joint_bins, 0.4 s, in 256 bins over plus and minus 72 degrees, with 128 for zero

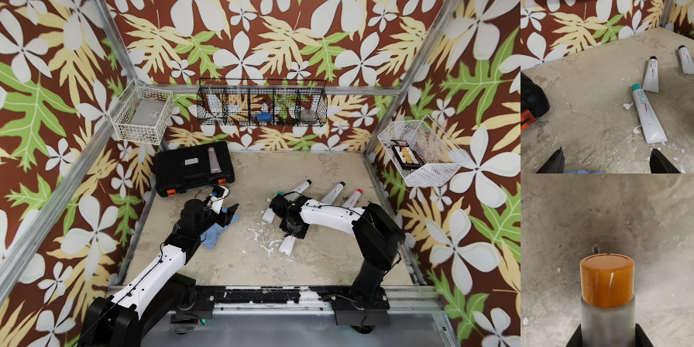R joints 46 103 65 -49 11 73, 242 -95 44, 17 -10 -98, -46 -89 1, 32. L joints -17 52 22 11 16 5, 295 161 190, 78 -54 -32, -57 -82 1, 64. Camera -126 51 886, 63 -1 -78, 0 -100 1

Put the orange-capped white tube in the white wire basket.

105 151 186 88 105 138 74 128 128 128 128 128 128 175
